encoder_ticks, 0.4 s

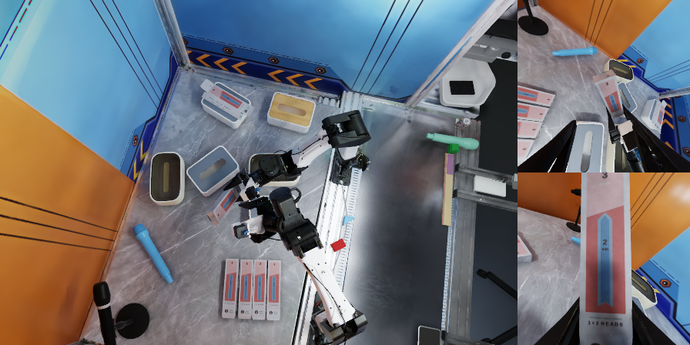R joints 29 100 40 48 -11 -32, 401 -49 151, 76 63 -18, 62 -60 50, 48. L joints -53 94 99 -56 -36 -71, 324 41 293, 78 -4 -62, 31 -85 43, 76. Camera 250 190 1299, 6 -28 -96, -98 -20 0
2382,3184,2509,2596,1924,1683,48,1445,3117,3170,1412,1635,1246,76

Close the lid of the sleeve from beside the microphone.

2430,3227,2548,2649,2094,1717,37,1477,3309,3345,1419,1489,1150,76
